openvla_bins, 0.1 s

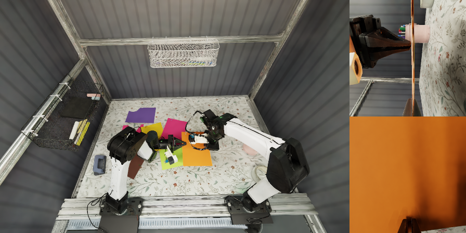R 174 166 763, -13 60 79, 8 -79 61, 6. L 53 155 794, 100 -2 0, 1 65 76, 0. Camera 821, -3 -62 -79

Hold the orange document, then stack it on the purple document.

133 128 128 128 128 128 7 128 128 128 128 128 129 0
